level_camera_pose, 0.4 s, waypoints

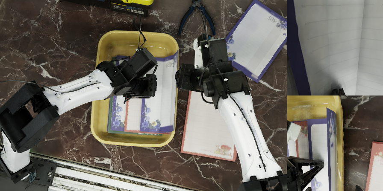R 115 935 250, -34 89 30, 92 38 -7, 46. L 26 1051 235, 48 88 0, 88 -48 -7, 0. Camera 1078, 0 98 21, 100 0 0
R529734313466589530592538493046 L506763309548588500588452493000

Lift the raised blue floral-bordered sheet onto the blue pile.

R521746310468590529593536492046 L504766306543590497590457494000
